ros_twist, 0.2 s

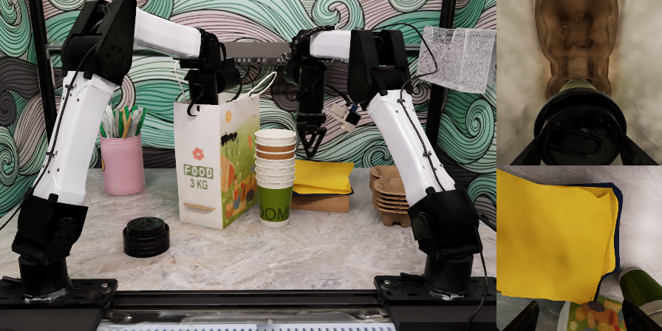R 433 -154 146, 4 -1 -100, -100 8 -4, 79. L 347 80 138, 10 -4 -99, -44 -90 -1, 71. Camera -586 6 403, 96 -1 -28, -1 -100 0

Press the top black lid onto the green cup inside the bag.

right_twist: {linear: {x: 0.000, y: 0.000, z: 0.000}, angular: {x: 0.00, y: 0.00, z: 0.00}}
right_gripper: {position: 0.080}
left_twist: {linear: {x: 0.007, y: -0.009, z: 0.010}, angular: {x: 0.00, y: 0.00, z: 0.00}}
left_gripper: {position: 0.068}
